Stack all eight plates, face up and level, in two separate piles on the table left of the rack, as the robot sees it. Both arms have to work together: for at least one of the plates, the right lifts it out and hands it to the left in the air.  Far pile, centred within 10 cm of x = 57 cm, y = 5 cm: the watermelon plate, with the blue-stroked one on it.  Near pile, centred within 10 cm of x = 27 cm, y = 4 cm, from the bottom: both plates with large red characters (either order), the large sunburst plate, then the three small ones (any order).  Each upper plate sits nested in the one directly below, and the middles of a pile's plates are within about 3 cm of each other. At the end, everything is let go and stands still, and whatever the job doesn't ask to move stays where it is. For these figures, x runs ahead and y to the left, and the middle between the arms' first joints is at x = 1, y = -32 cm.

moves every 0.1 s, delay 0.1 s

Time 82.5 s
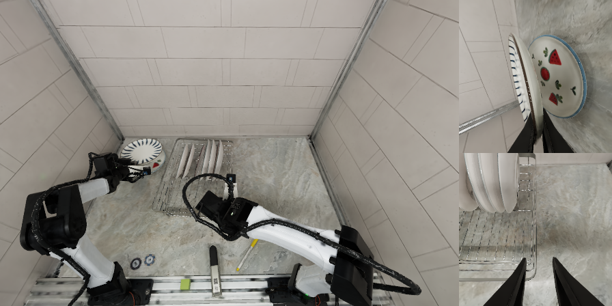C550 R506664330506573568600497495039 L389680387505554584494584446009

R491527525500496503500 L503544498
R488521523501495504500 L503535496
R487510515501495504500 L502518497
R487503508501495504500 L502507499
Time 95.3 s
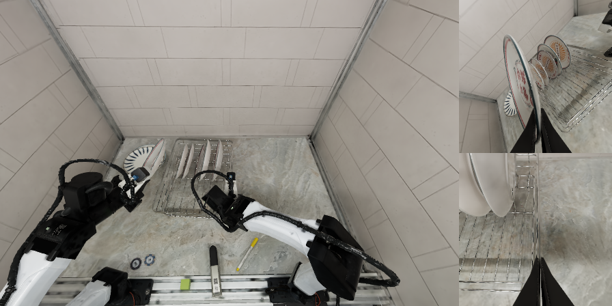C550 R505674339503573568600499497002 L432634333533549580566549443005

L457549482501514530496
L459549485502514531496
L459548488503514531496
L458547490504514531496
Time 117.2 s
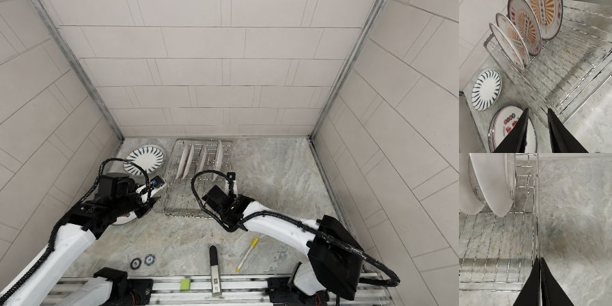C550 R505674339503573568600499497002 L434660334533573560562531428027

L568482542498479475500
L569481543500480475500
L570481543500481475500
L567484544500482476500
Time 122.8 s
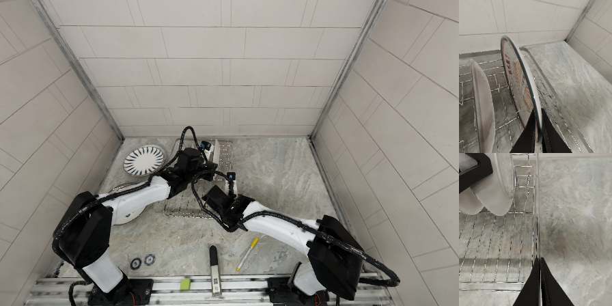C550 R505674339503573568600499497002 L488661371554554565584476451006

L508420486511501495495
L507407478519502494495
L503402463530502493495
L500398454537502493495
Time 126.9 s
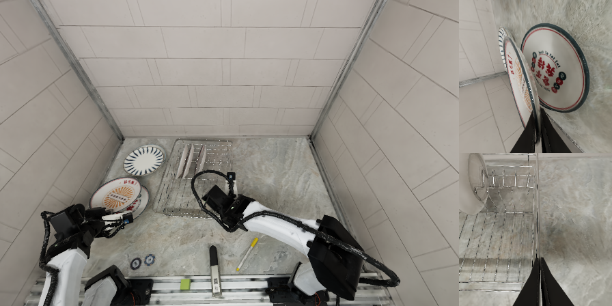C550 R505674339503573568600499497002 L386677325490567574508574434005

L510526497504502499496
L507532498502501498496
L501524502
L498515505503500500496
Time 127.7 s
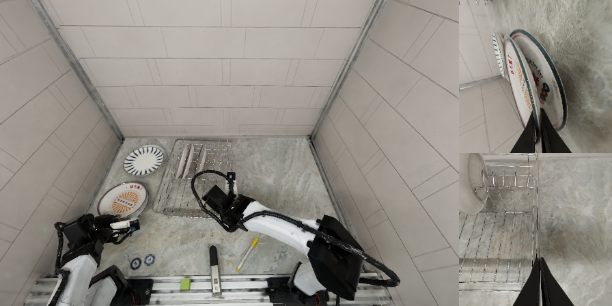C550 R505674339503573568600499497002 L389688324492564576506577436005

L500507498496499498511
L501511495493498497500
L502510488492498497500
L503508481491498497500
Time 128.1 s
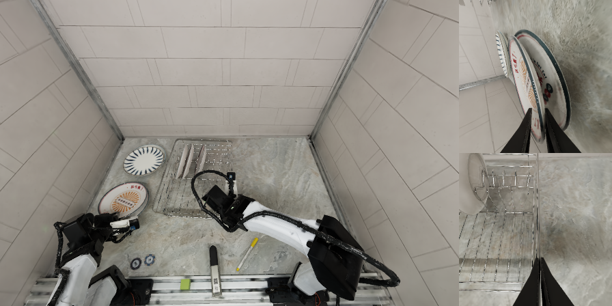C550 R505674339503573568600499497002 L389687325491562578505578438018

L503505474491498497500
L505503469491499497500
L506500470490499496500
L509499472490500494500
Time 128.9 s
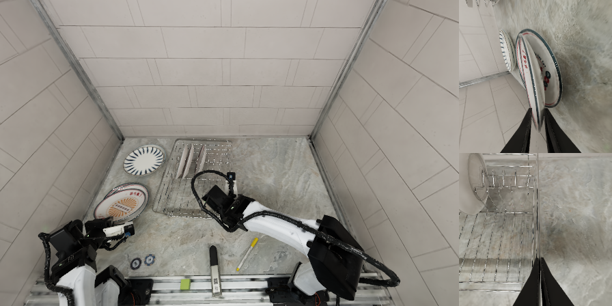C550 R505674339503573568600499497002 L388681318488562578503579438018

L508512489492499494500
L507512489492499494500
L506511490493499495500
L505509492494499496500
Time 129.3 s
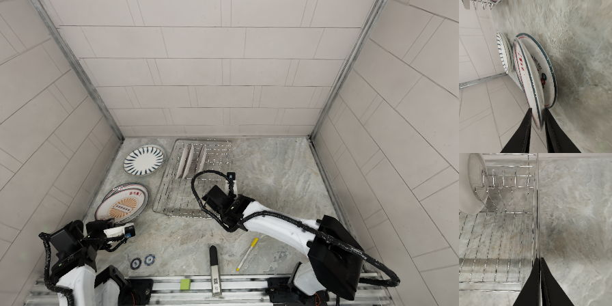C550 R505674339503573568600499497002 L389682317490564576504577436018

L503508494495499497500
L502506496496499498500
L499504497
L498503498
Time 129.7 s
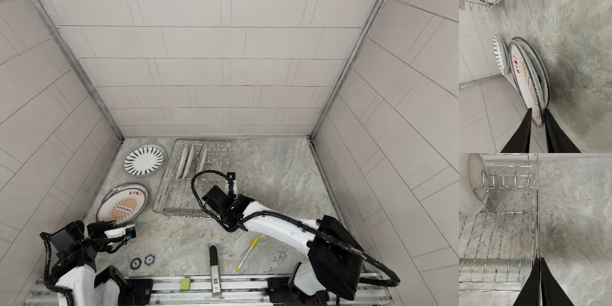C550 R505674339503573568600499497002 L390683315492567574507574433018

L498502499
hold
hold
hold
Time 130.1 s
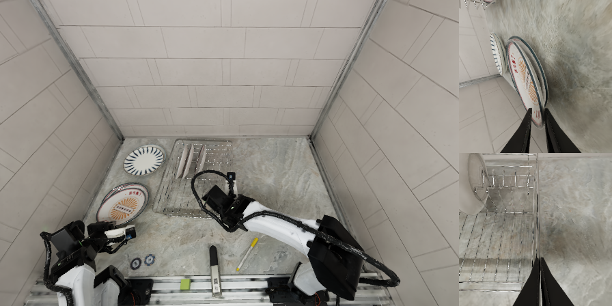C550 R505674339503573568600499497002 L390684314492568573507573432018

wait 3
L500503501
L500507501
L500511501
L500514501
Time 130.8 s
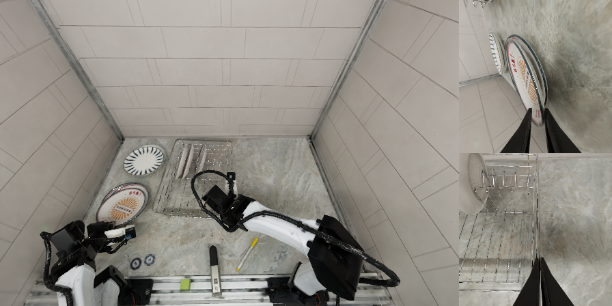C550 R505674339503573568600499497002 L390684314491568572507573432018

L502515499
L503514497
L505506492
L508501487
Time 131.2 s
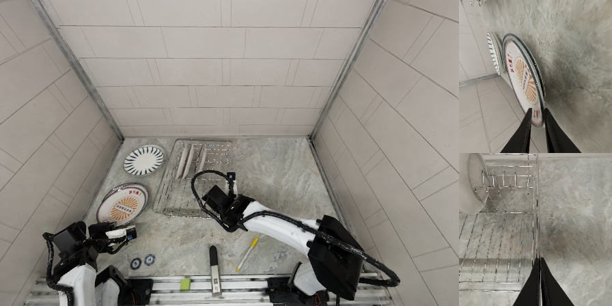C550 R505674339503573568600499497002 L390686314491568573507573432018

L512498483500500498500
L515499480499500495500
L516500485498496489500
L517500490498491484500
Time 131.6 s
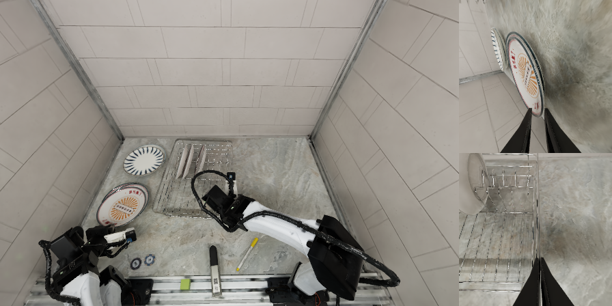C550 R505674339503573568600499497002 L390683311486566574508575435018

L517500493499483477482
L515500493499474472482
L511499492498467468495
L508499492498462466500
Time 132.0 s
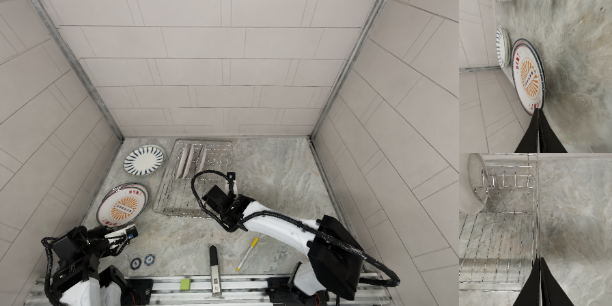C550 R505674339503573568600499497002 L395680311489566574529573438000

L505500491498459465500
L503501491498457466500
L502503492498456466500
L501504493498455467500
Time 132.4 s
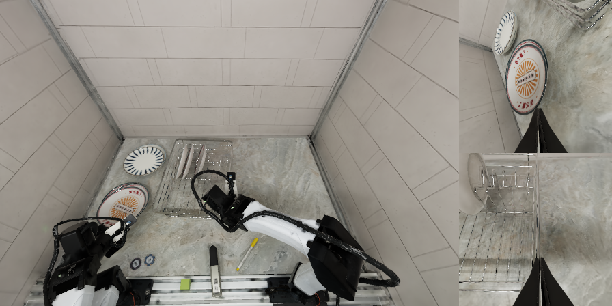C550 R505674339503573568600499497002 L399678310489570571563560450000

L500507494498455467500
L499509494498455467500
L499509495498455468500
L500508496499457469500
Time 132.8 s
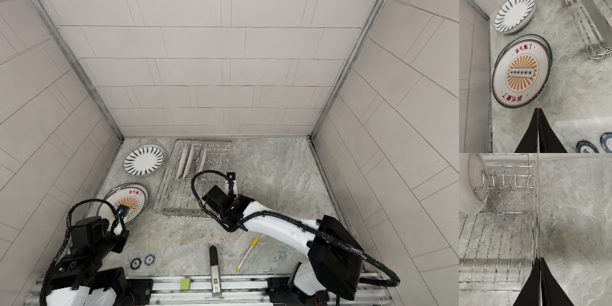C550 R505674339503573568600499497002 L402679310488575565594530482000

L500509497499462474500
L499511497499467478500
L497518496499476485500
L496524497500484492500
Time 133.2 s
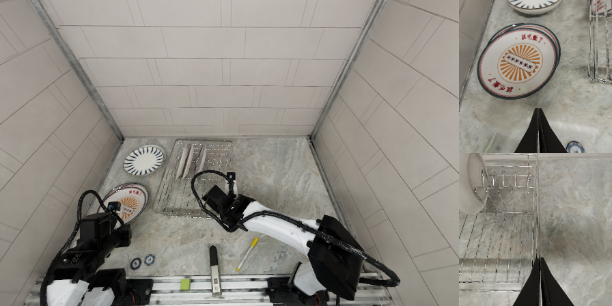C550 R505674339503573568600499497002 L404680311488579560599507511000

L495522497500490497500
L496518496499494499500
L496509498500497501500
L496507499
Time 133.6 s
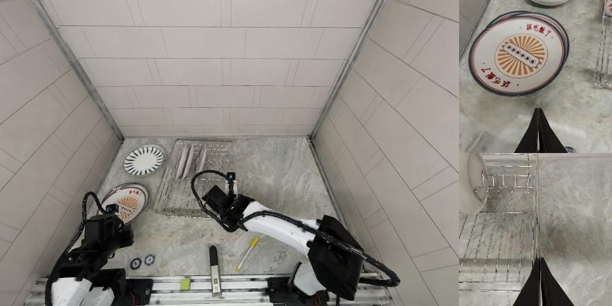C550 R505674339503573568600499497002 L404684310488580559597498523000

L496508497
L496508496
L497508496
L497505497
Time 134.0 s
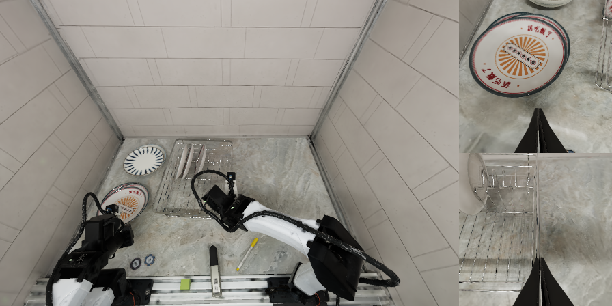C550 R505674339503573568600499497002 L403685310487580559597498524000

L498503499
hold
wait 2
L494505503
L487509505
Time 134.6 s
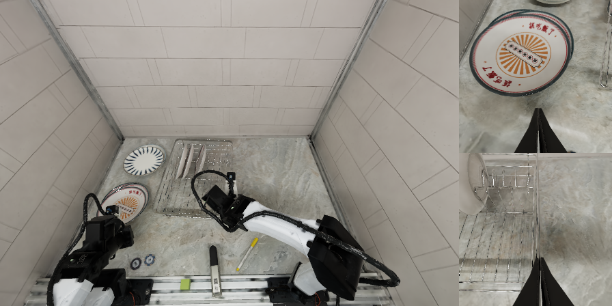C550 R505674339503573568600499497002 L403686310486580559597499524000

L487510509
L493508513499504499500
L499503517501506499500
L500502517502506499500
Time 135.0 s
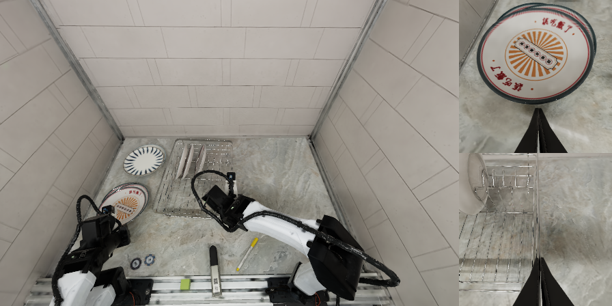C550 R505674339503573568600499497002 L397690311482581556596501529000

L499501516503504499500
L499502515503504499500
L498502516502503499500
L497502516503503499500
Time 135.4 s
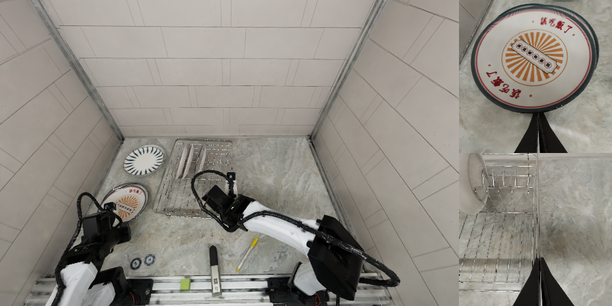C550 R505674339503573568600499497002 L396691314483581556596501527000

L497501516503503499500
L497499516504503499500
L499496514504503500500
L500495512504503500500
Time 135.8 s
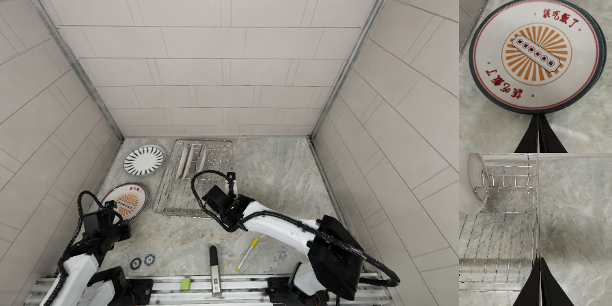C550 R505674339503573568600499497002 L395694317484582555596501527000

L504490506504503500524
L506487501504503499524
L507478498503503499517
L507470495
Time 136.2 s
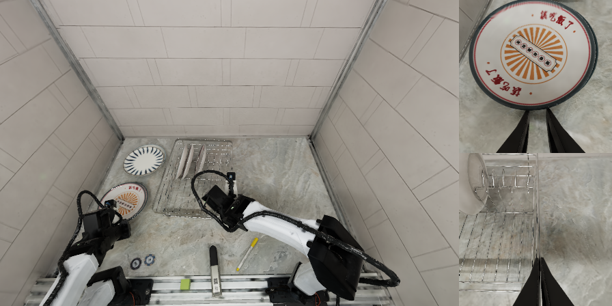C550 R505674339503573568600499497002 L394692317483581557596501527023

L507467495
L507468496499502498500
L507482494497502498500
L507492494496501497500
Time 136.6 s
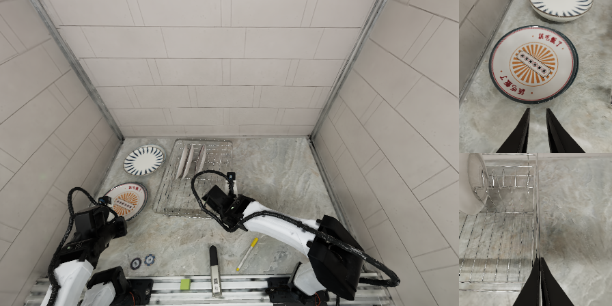C550 R505674339503573568600499497002 L395683318483578560596501526023

L506497495497501497500
L504496497498501498500
L503494499
L503493500
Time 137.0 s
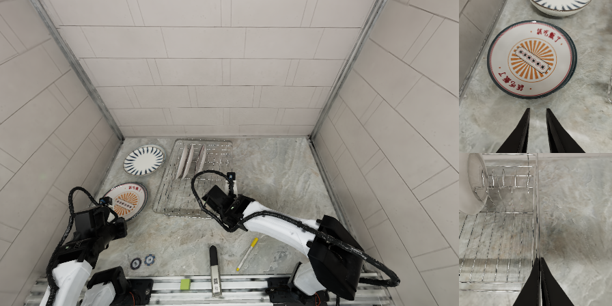C550 R505674339503573568600499497002 L396683316484580558597501525023

L503494501
L502496501
hold
hold
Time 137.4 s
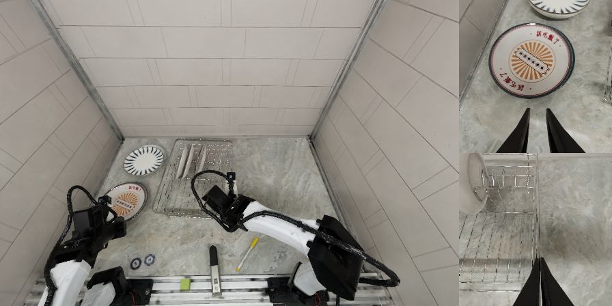C550 R505674339503573568600499497002 L396681316484580558597501525023

hold
hold
hold
L507493508502503499500
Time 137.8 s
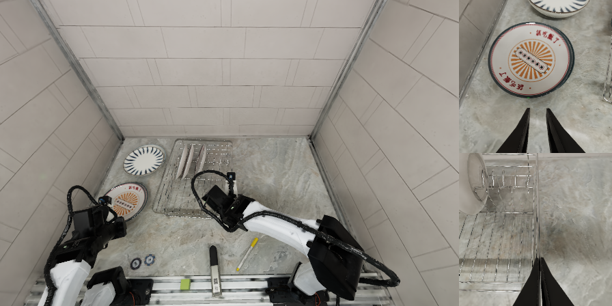C550 R505674339503573568600499497002 L396681316485580558597501525023

L514486515503507500500
L527474528505514500500
L536466538507518501500
L543463548510522501500
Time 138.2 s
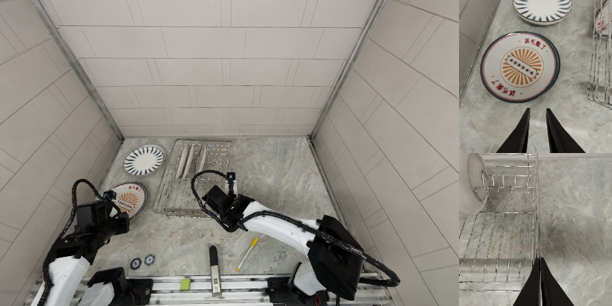C550 R505674339503573568600499497002 L402676321492579560599499514023

L547463554512523501500
L551467558514524501500
L555468561515526501500
L557469563516527501500
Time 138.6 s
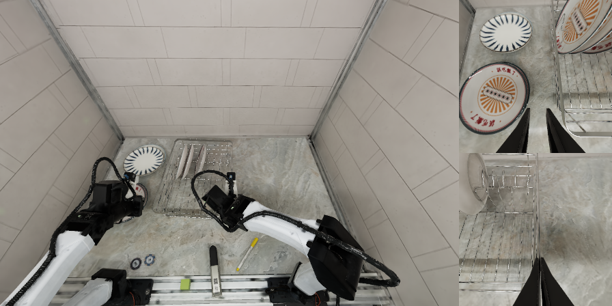C550 R505674339503573568600499497002 L416668333506576564600498493023

L558466564518528501500
L556470563518526501500
L554477560517525501500
L540489548513517501500
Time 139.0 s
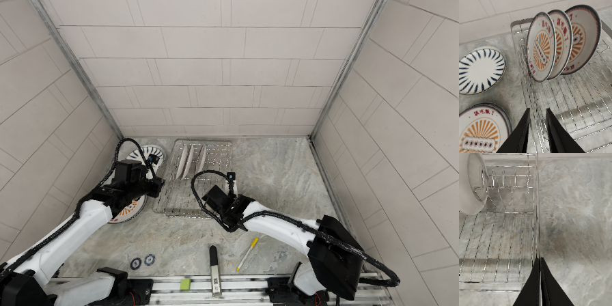C550 R505674339503573568600499497002 L435662354526570567593500464023

L528497538511511501500
L515497523509506500500
L508493514508504500500
L505489509507503500500
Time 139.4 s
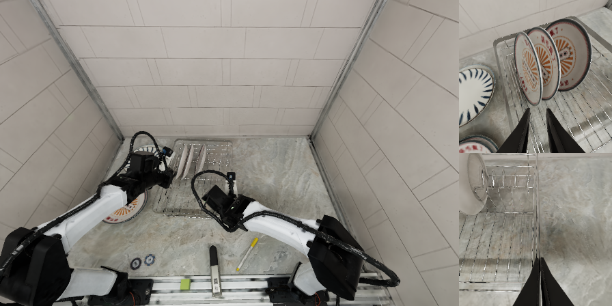C550 R505674339503573568600499497002 L443664364532567567589502455023

L504489507507503500500
L504491506506503500500
L504492506505503500500
L503493505504502500500
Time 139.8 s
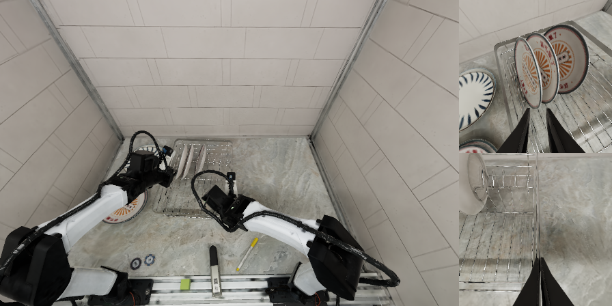C550 R505674339503573568600499497002 L444663365533565568589503454023

L502496503503501500500
L501498502
hold
hold
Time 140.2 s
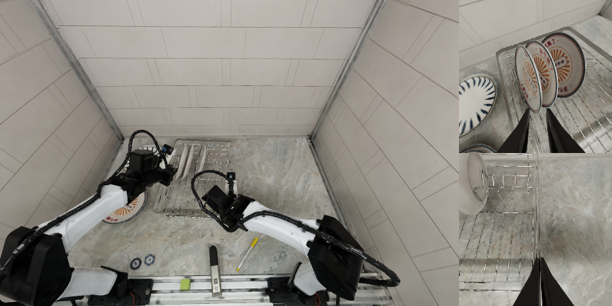C550 R505674339503573568600499497002 L444661366534562570588505453023

L500502499
L499503498
L500503499
L499503499
L499502499
L499502499
L499502499
L503509503
L506516507499499499500
L509521513
L510523518
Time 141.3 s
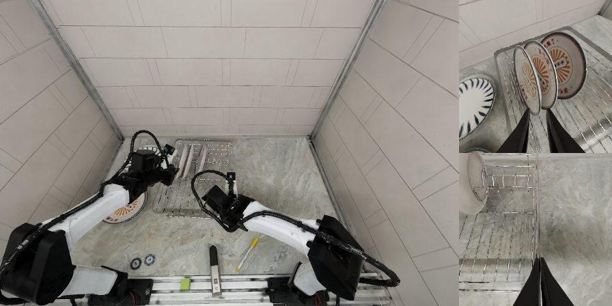C550 R505674339503573568600499497002 L446663367535563570588505452023

L508519519
L507513520501497499500
L504502516503497498500
L502493513504496498500
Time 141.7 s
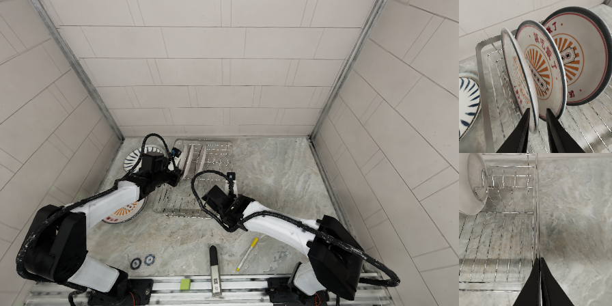C550 R505674339503573568600499497002 L449672370535565567587503451023

L499489510504496498500
L499490508503497499500
L499491507503497499500
L499492507502497499500
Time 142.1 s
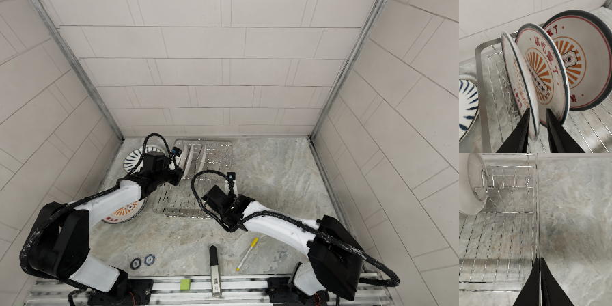C550 R505674339503573568600499497002 L449672372535564568587504451023

L498494505502497499500
L499496503
hold
hold
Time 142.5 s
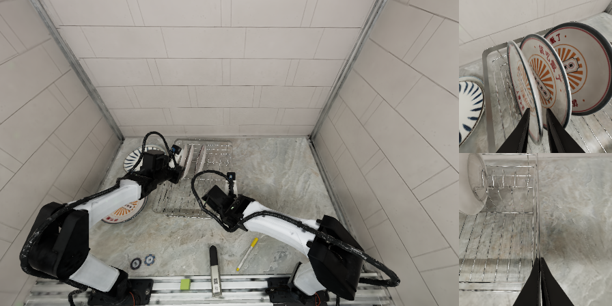C550 R505674339503573568600499497002 L449670374534562570589504454023

hold
hold
L500500499500501500477
L500500499500501499477
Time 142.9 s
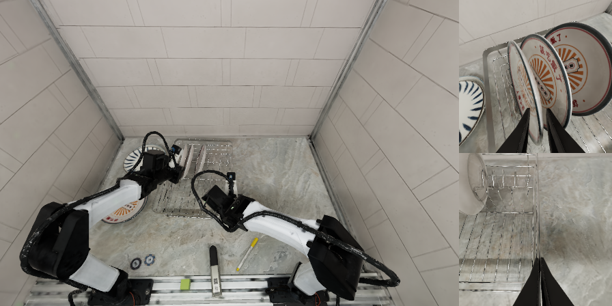C550 R505674339503573568600499497002 L449670374534562571589504454023

L500500499500500498491
L499500499500500498494
L497497499499501495494
L495495499499501492494
L494493499499501489494
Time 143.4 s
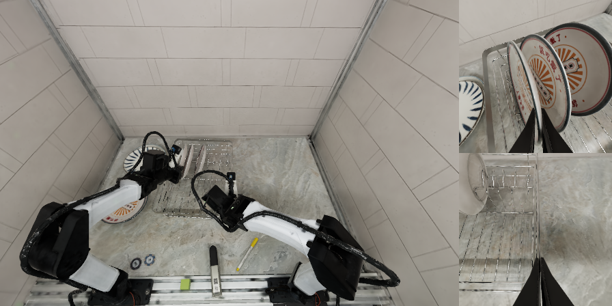C550 R505674339503573568600499497002 L449670374534562570589504454007

L493491498499501487494
L497481498500501488494
L500472497500501489494
L506459497501501492494
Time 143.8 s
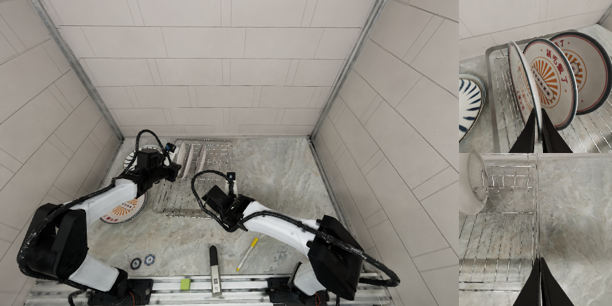C550 R505674339503573568600499497002 L447668374539560570589495455007

L510446496501502493494
L514433491506504494495
L515422486512504495495
L514424469522506497495
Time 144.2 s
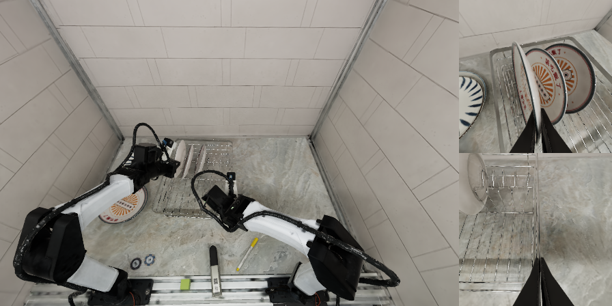C550 R505674339503573568600499497002 L447661373541561568589488457006

L512429457529507498495
L496425456528508507495
L482419465524508517495
L466424475519508527495
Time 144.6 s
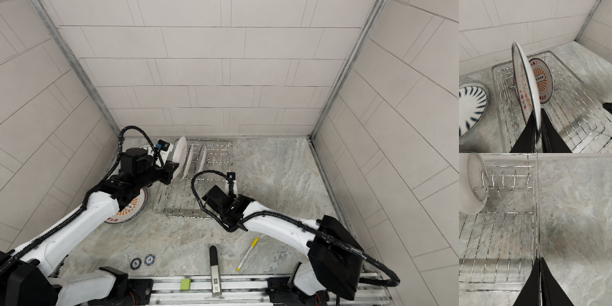C550 R505674339503573568600499497002 L451646361546551573586494450006

L453436476515508535495
L442480471510508539495
L438521465505508542495
L438552463502509542495
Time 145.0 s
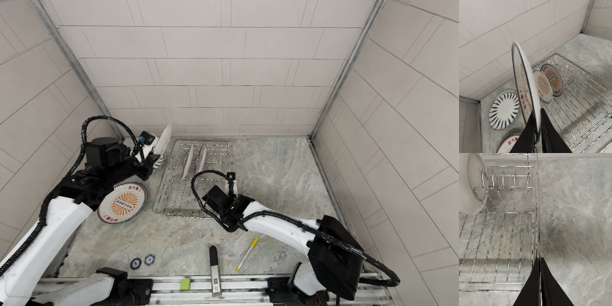C550 R505674339503573568600499497002 L437627354536551578580527446006

L440564464500510542495
L442560467502512541495
L445551471506513541495
L446545474508515541495
